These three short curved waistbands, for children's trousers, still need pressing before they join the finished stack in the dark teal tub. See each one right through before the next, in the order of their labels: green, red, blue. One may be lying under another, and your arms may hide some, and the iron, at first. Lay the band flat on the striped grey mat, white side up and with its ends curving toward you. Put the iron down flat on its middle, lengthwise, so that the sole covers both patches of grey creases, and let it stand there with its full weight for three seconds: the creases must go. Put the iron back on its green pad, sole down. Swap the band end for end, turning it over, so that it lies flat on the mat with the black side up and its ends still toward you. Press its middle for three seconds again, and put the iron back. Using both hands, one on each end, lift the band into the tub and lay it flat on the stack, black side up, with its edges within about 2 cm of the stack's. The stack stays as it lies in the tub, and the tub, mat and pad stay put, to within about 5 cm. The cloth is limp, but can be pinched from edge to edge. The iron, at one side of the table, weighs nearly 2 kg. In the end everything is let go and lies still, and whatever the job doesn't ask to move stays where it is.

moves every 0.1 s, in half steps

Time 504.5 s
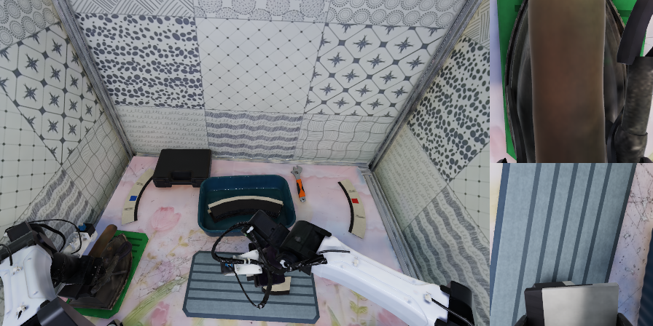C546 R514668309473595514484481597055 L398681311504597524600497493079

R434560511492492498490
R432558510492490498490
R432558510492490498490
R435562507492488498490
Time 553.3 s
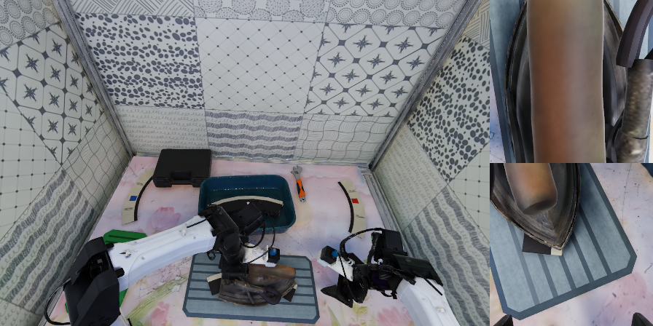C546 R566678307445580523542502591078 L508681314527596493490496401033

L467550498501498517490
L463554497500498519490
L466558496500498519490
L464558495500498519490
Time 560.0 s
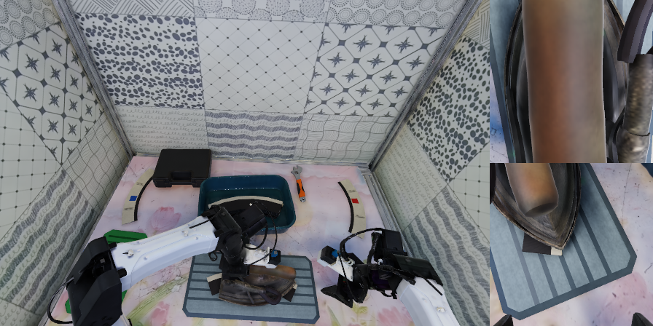C546 R566678307445580523542502591078 L508681314523597495490497401033

L531398514513500473490
L533392515513500471490
L531396514515500471490
L537400516516502467490
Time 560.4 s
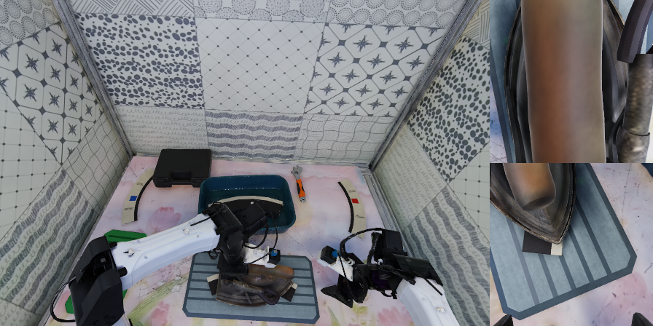C546 R566678307445580523542502591078 L507680313520598493491495401033

L543404518517502466490
L545406518518502464490
L545406518518502464490
L545406518518502464490
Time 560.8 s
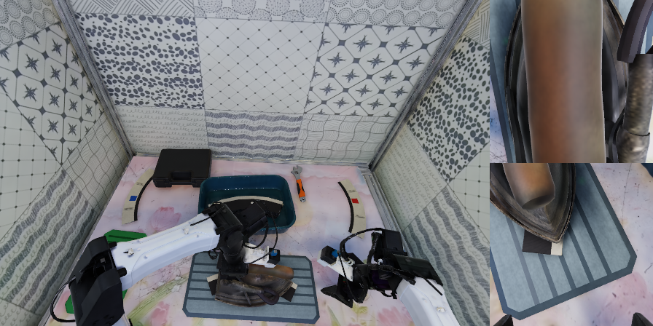C546 R566678307445580523542502591078 L506679313519598493491495401033

L545406518518502464490
L545412518518504464490
L539422514515502467490
L531436510511502470490
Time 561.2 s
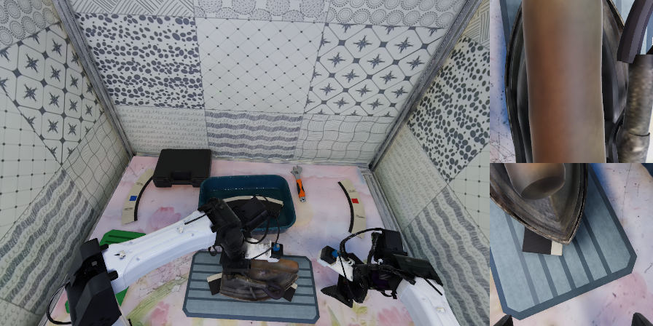C546 R566678307445580523542502591078 L509672315526597498491501400033

L503456505506500481490
L479476502499500489490
L448494500494496498490
L421508498489494507490
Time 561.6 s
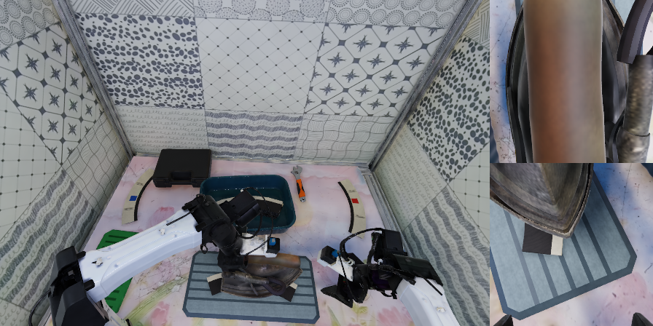C546 R566678307445580523542502591078 L507665315533594500492503400033

L401520496488492513490
L394528490486494519490
L395534482481496519490
L400534479481498519490
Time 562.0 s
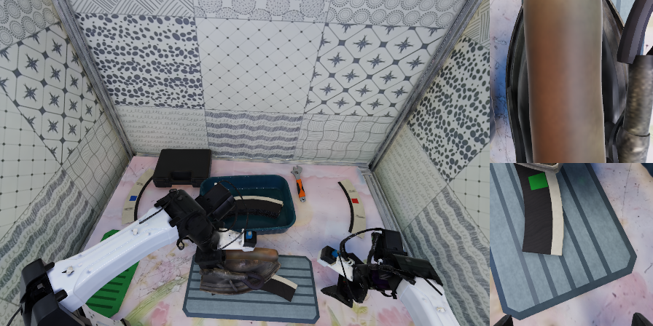C546 R566678307445580523542502591078 L493664316530595500498500400033

L400534479479498519490
L400534479477498520490
L398536477475496519490
L398540472473494521490
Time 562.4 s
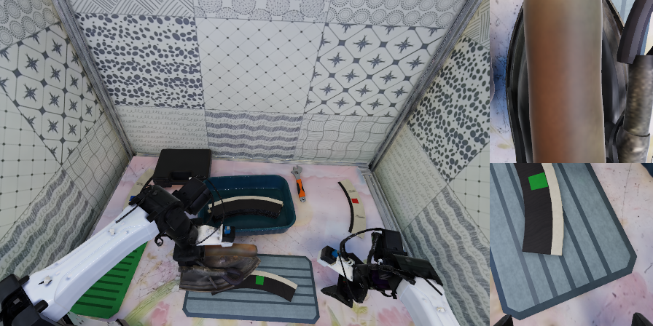C546 R566678307445580523542502591078 L479662317526597500504499400033

L395542467472488516490
L394542463471480514490
L392540462469474511490
L397538461468472509490
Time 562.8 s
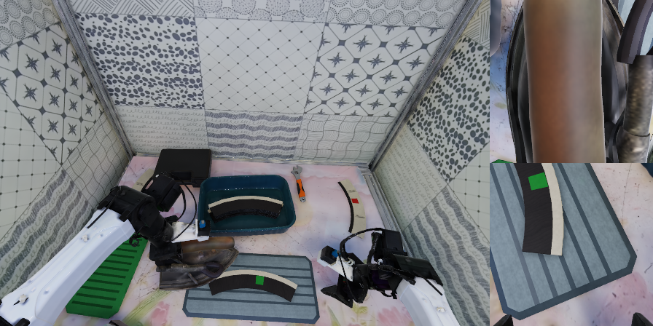C546 R566678307445580523542502591078 L462662318524597504520499402033

L403540463467470506490
L407542462466470502490
L412546460463470499490
L415548457461470496490
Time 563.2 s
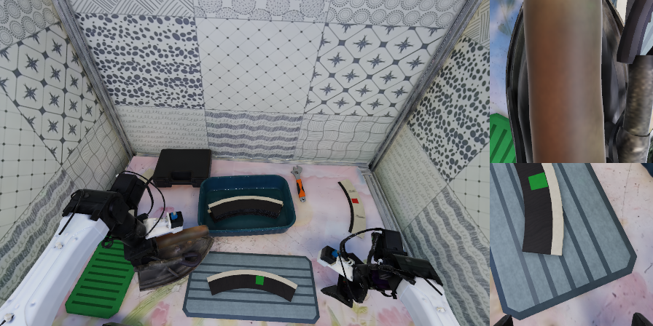C546 R566678307445580523542502591078 L445661320521597510541500409033

L425550451462468494490
L433550447463464491490
L442552444464460489490
L446552445464458487490
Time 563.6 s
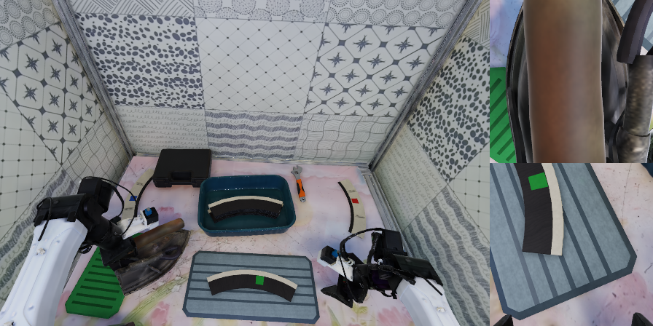C546 R566678307445580523542502591078 L432662319518597513559500419033

L452554447467456485490
L454556448467452484490
L455558450470450482490
L454558454472448481490
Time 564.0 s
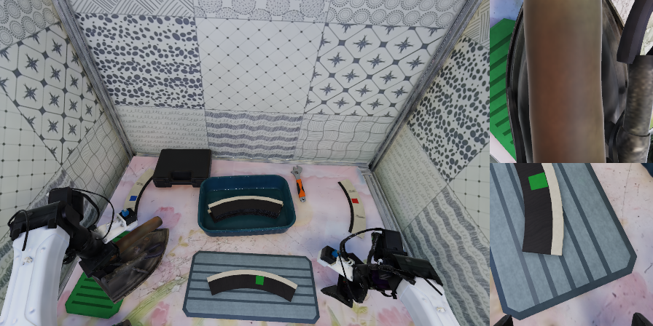C546 R566678307445580523542502591078 L419664315514598517580499440033

R485506495497502495500 L456558459475448480490
R470514489493504487500 L459558462477448480490
R453524483490506480500 L461558465477450478490
R448530486487512473500 L461558465477452478490
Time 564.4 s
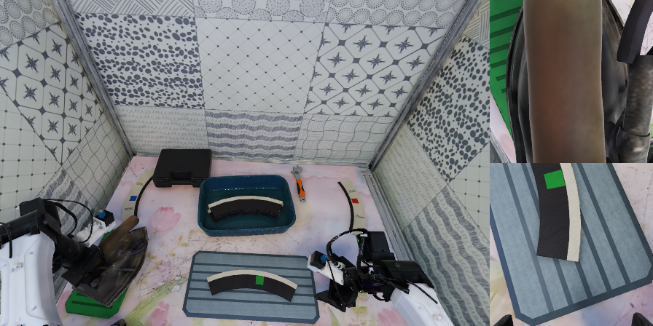C546 R559680303449584517537503593078 L409666312509597521593500464033

R450534491487520469500 L461562465480450477490
R454536498489526467500 L460570468480450477490
R476524509495530475500 L475592473481462475490
R496514520500528485500 L490604478479476474490
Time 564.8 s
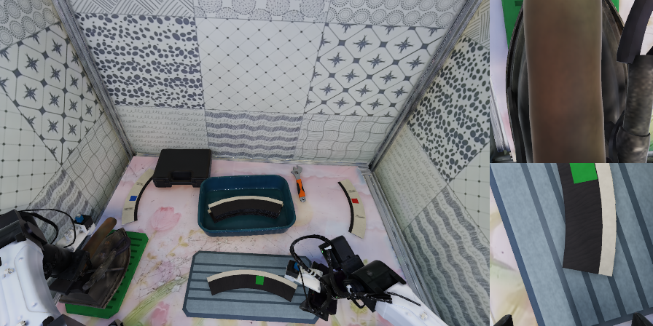C546 R551685299461592510537505593078 L401668309503597524599500485033

R509504524504524493500 L503608484479488474490
R506500521505516497500 L512602483481492475490
R503500516505510497500 L514590483482494476490
R502500513504506499500 L514582483484494478490
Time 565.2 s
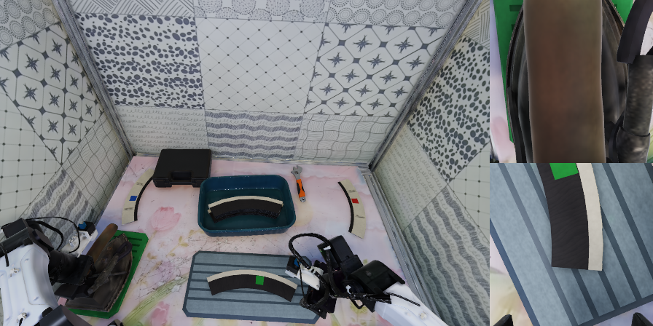C546 R552685301465593515546503589078 L400677309504597523599498488033

R501500511504504499500 L514574483484496478490
R500500506 L516572484484496478490
L519572481482496478490
L521574479481496475490
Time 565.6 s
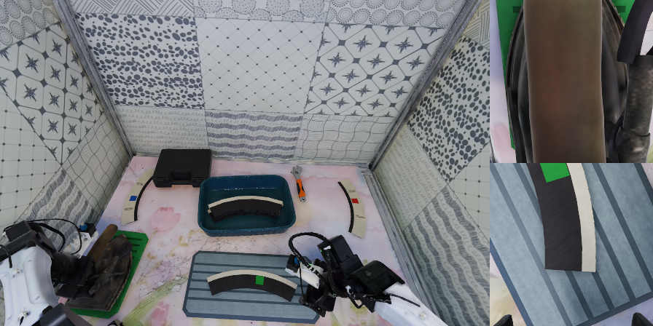C546 R552685302466593517547502588078 L399680310503597524599500489033

L524576478481496475490
L524570476481496475490
L524564476481496475490
L524560476481498475490
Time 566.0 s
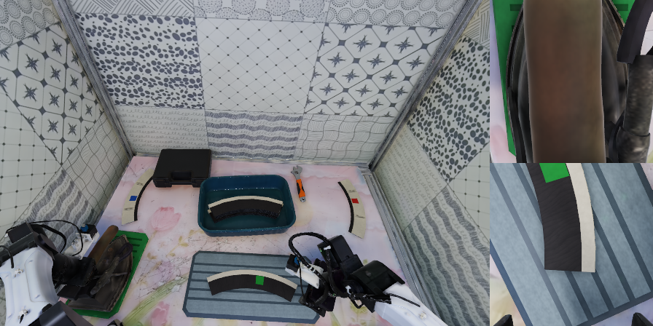C546 R552685302466593517547502588078 L399681310503597524599499489033

L524560476481498475490
L524560476481498475490
L524560476481498475490
L524558478480498477490
L522556477479500481490
